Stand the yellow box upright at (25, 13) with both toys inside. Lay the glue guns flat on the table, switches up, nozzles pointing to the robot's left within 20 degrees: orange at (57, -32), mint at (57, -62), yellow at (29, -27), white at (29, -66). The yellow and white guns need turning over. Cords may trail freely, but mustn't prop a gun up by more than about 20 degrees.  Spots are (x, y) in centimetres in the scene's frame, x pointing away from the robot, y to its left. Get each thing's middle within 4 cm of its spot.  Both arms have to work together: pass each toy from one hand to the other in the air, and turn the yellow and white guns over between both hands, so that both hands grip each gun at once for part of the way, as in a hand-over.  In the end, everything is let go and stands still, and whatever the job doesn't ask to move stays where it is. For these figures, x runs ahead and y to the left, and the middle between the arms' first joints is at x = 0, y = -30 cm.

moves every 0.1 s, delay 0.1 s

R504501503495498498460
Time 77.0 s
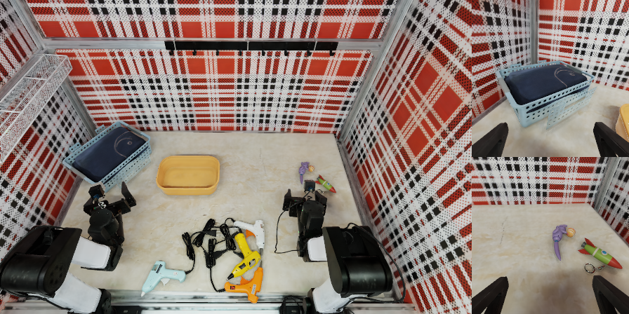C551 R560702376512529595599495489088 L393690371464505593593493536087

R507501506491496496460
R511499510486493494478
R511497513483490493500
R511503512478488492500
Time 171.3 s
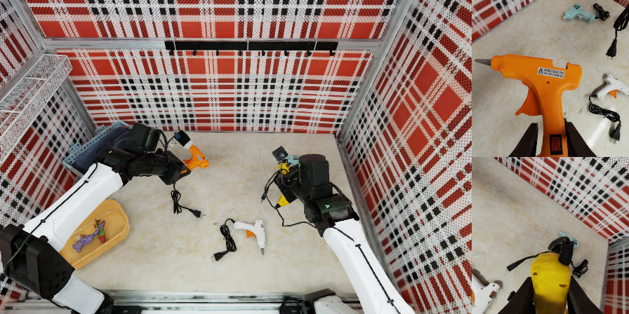C551 R537660365484557581582462543031 L460667375552574544569495427026

L480486542506486500490
L481490541506485500490
L483492543506484500490
L482493551506482500490
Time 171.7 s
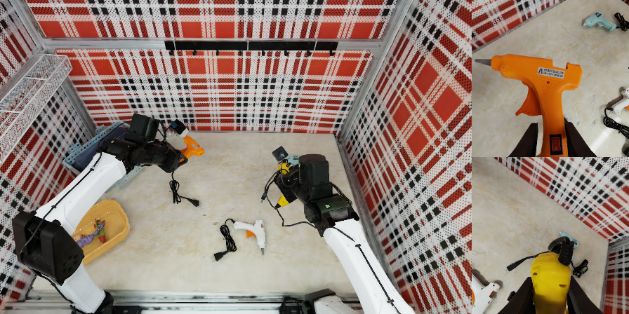C551 R537660365484557581582462543031 L456668387546574550576495436026

L484492543506484500490
L488500540506482501490
L494506538506480501490
L498510541507479501490
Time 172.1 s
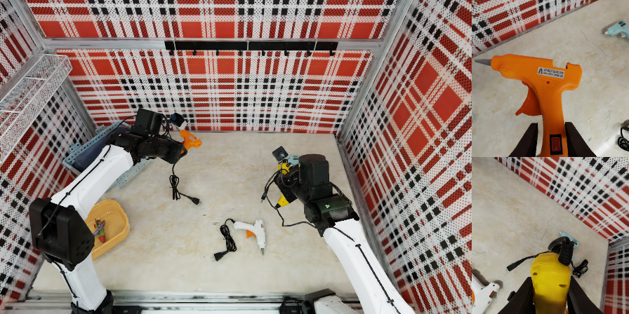C551 R537660365484557581582462543031 L454672398539574555585495447026

L505516536507479500490
L512518529507480500490
L516519524508480500490
L511515520507483500490
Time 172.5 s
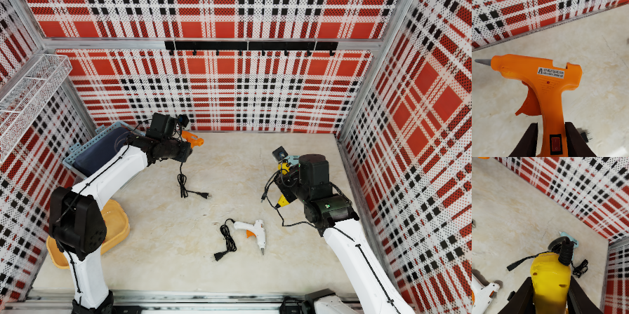C551 R537660365484557581582462543031 L457681405529574560592496461026

L509520517506483500490
L509522516506482501490
L512532513504482501490
L511531508502485502490
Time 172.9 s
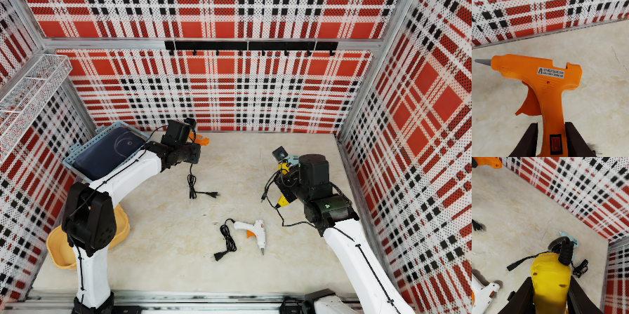C551 R537660365484557581582462543031 L462686409523572566596496471026

L512534506502485502490
L510529509503483502490
L512528512505482501490
L509520512505484501490
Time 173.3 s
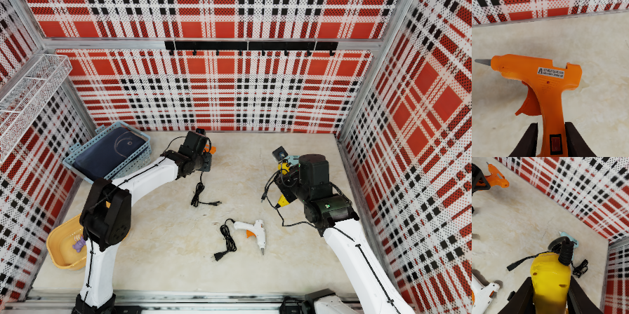C551 R537660365484557581582462543031 L470701409514574566598497483026

L512516513506484501490
L514519512505484501490
L512518511505485502490
L513521507504486502490
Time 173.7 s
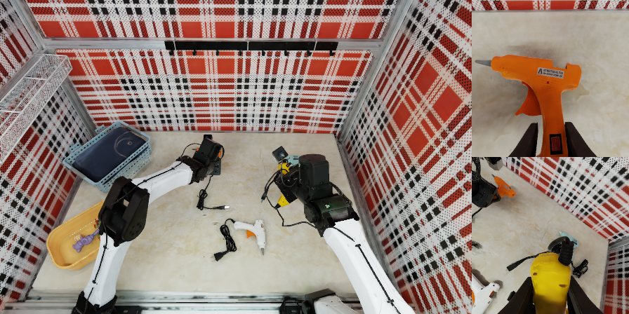C551 R537660365484557581582462543031 L477710412508573568600496493026

L511517506504487503490
L505508507504488503490
L504505507504489503490
L502503506504490503490
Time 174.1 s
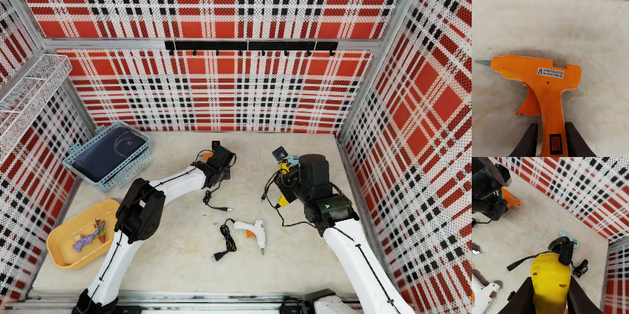C551 R537660365484557581582462543031 L483718412503573568600495500026

L500501506504491503490
L500503504503492504490
L499502504503492504490
L499501504503493504490
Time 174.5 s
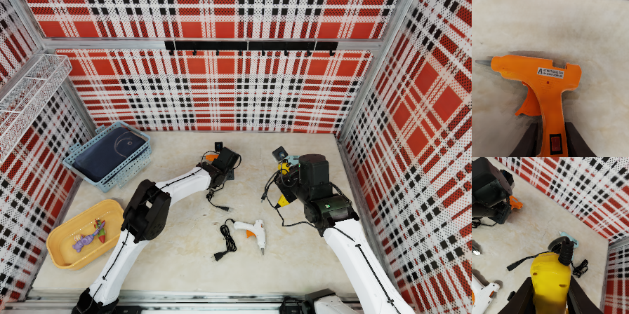C551 R537660365484557581582462543031 L486720413501573569600494505026

L498501503503493505490
L498500503503493505490
L496499503503494505490
L496501502503494505490
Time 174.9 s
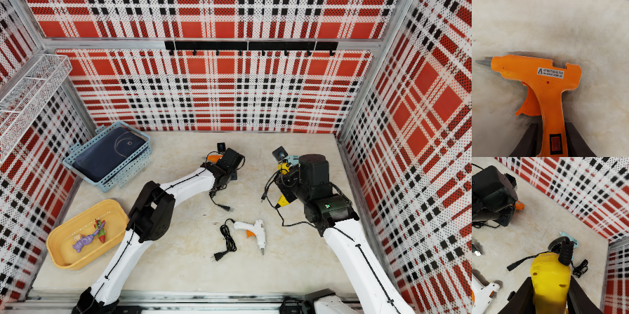C551 R537660365484557581582462543031 L488722414499572569600494507026

L496502502502494505490
L495502502502495505490
L494502500502495505490
L492502499501496505490
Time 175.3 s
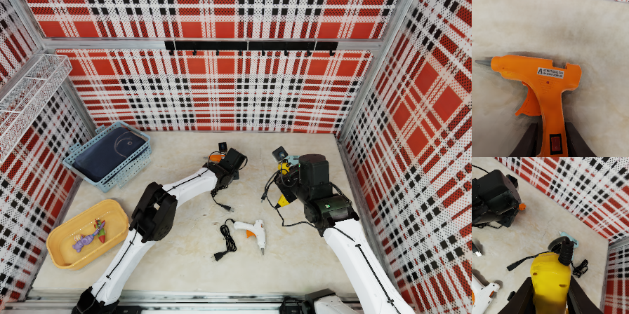C551 R537660365484557581582462543031 L490722415498571570599494509026

L492502499501496505490
L492502499501496505490
L492502499501496505490
L493501499501497504490
L494501500501498504490
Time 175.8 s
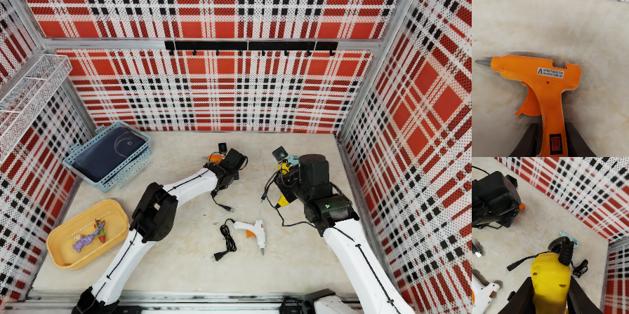C551 R537660365484557581582462543031 L489722414496571570599496511026

L496500500
L497500500
hold
hold
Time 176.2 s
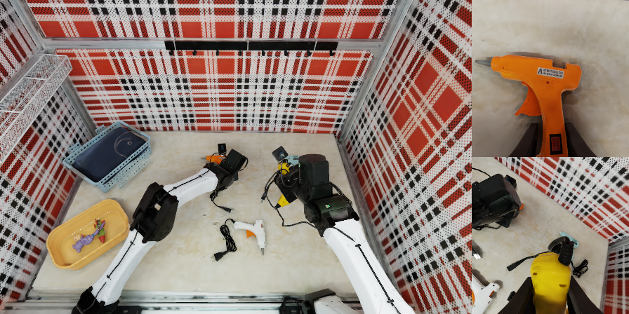C551 R537660365484557581582462543031 L488722414492571570599499512026

hold
hold
L501499501500500499537
L501499501500500499537
L501499501500500499530
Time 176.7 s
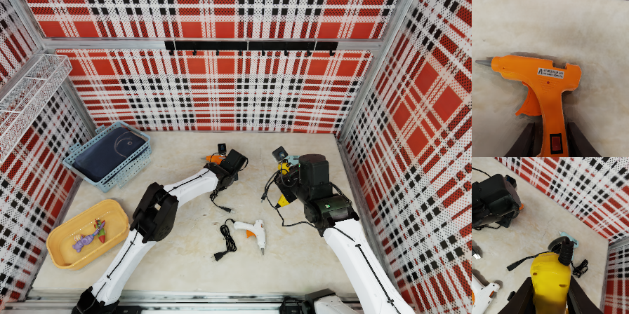C551 R537660365484557581582462543031 L487722414492571570599499512046

hold
hold
hold
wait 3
R495501499504497499490 L501487494
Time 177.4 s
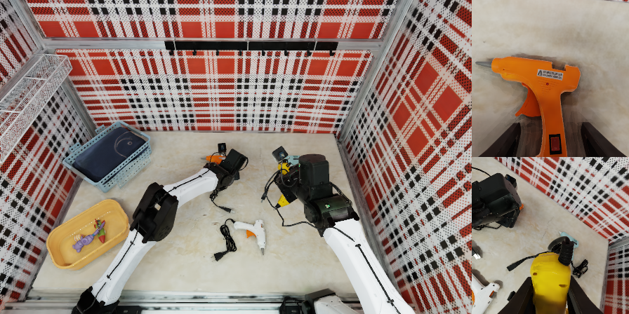C551 R537660365484557581582462543031 L488722414492570571599498512061

R491501499507494499490 L502474488
R491502499507494499490 L502471487
R487502497508491499490 L502457483501503499500
R482500497510489499490 L501444481504505497500
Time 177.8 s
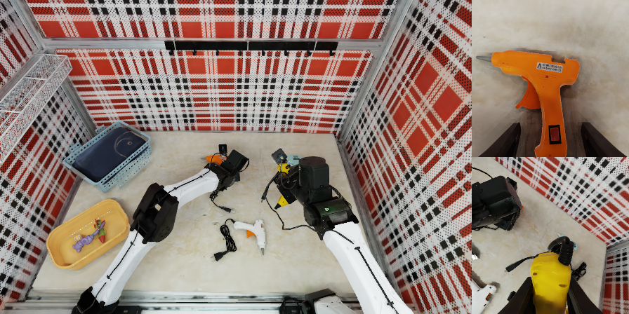C551 R537660366483554583580459543031 L488722412492572569599500512061

R480501496512487499490 L499437480504507496500
R476500496515484498490 L500439481506514494500
R473499497517482498490 L502447483508520492500
R470497497519480498490 L501460484508525492500
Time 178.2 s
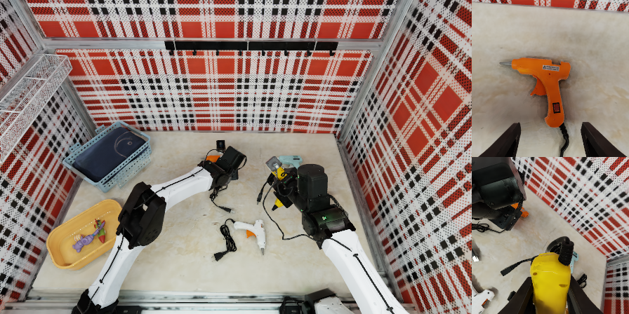C551 R532662365475546585574453548031 L487708405498571571600499505061

R468495497521479498490 L505464489510528490500
R468493496522478498490 L505465494511529489500
R467491495522478499490 L503464496512529488500
R467489494523478499490 L505461496513529487500
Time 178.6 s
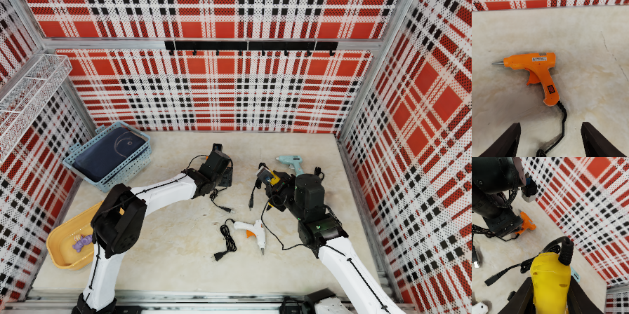C551 R525664364460535585563443553031 L485705398519569570598494480061

R467489494523477499490 L507459493514530487500
R467492493523477498490 L507459491514531487500
R467495493522477498490 L506459489514531488500
R468496491522478498490 L505460488514531488500
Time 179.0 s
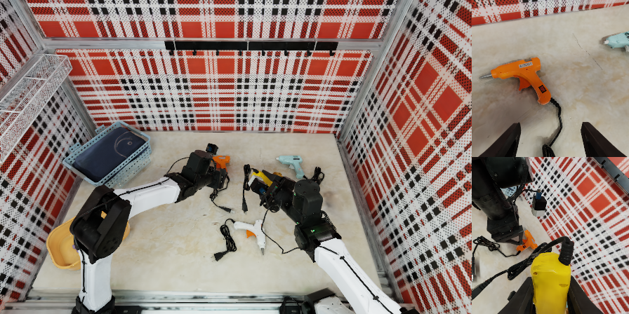C551 R517663364445520581551432552031 L484701396541562567589487457061

R468495490522478498490 L505461486514532488500
R468494488522477498490 L505462483514532488500
R469494487523477498490 L504462481513532489500
R469495486523477498490 L503462480513533489500
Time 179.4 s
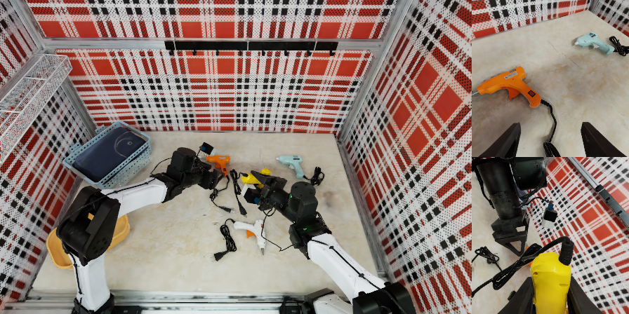C551 R509664364430509571539422548031 L482697394562554557574483435061

R470497485522477498490 L503462478514533489500
R470497484522478498490 L501463476514533488500
R471497483522478498490 L501464474513533488500
R471495483522478498490 L500465473513533489500
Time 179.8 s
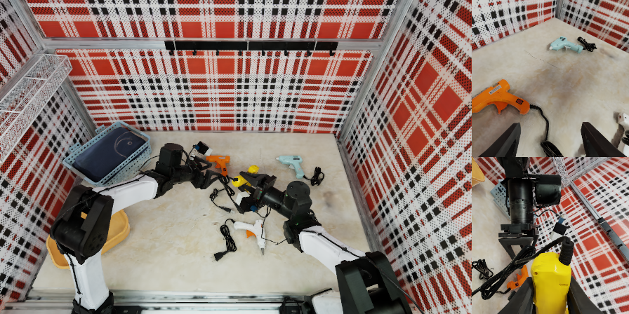C551 R501665363418500557528413540031 L482692391579545541553483417061

R472493484523478498490 L499466473513533489500
R472491485523478499490 L499466474513533489500
R473492485523479499490 L497470474511533489500
R476495485520481498490 L496478473509533490500
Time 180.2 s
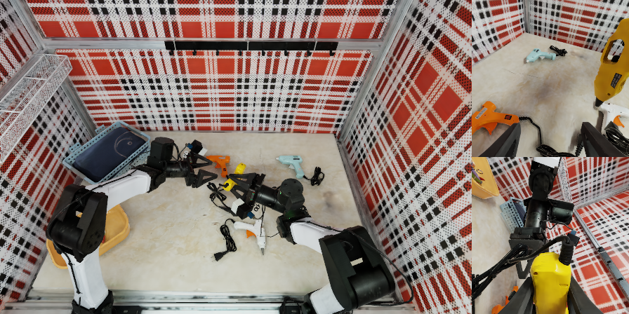C551 R493665361408493539519406528031 L481684386592534522527490404061

R480497486517483498490 L495486472507532491500
R486497488512488499490 L495491474504525493500
R490500490508491499490 L494492474502522493500
R492503491505493499490 L493491476501520493500
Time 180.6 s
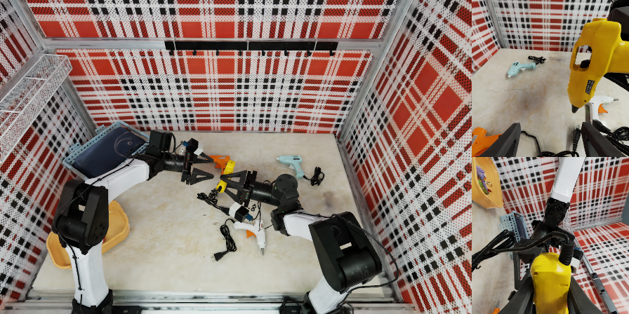C551 R487664359403490523514402515031 L480679383596528501502498400061

R492504493503494499490 L493490479501519493500
R493505495502496499490 L492491480500516493500
R495505495500497499490 L492492478499515493500
R496505496 L491492478499515493500
